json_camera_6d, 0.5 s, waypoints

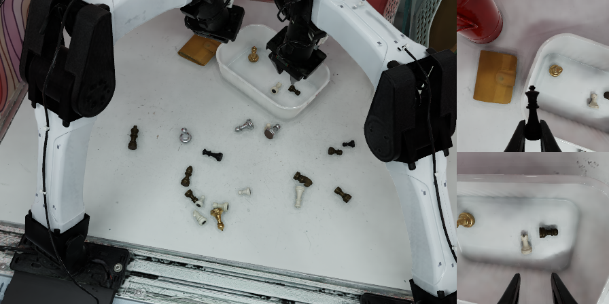R 125 -164 822, -5 34 94, 73 65 -20, 32. L -11 -246 819, 19 9 98, 92 33 -21, 17. Camera 717, 1 -49 -87
{"right": {"position": [0.125, -0.164, 0.822], "rotation": [0.682, -0.677, 0.278, 0.730, 0.653, -0.201], "gripper": 0.032}, "left": {"position": [-0.011, -0.246, 0.819], "rotation": [0.341, -0.940, 0.022, 0.921, 0.330, -0.207], "gripper": 0.017}}

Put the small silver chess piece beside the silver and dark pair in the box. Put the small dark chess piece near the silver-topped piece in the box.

{"right": {"position": [0.172, -0.149, 0.758], "rotation": [0.853, -0.463, 0.240, 0.519, 0.800, -0.302], "gripper": 0.033}, "left": {"position": [0.057, -0.227, 0.850], "rotation": [0.455, -0.890, 0.023, 0.860, 0.433, -0.272], "gripper": 0.000}}
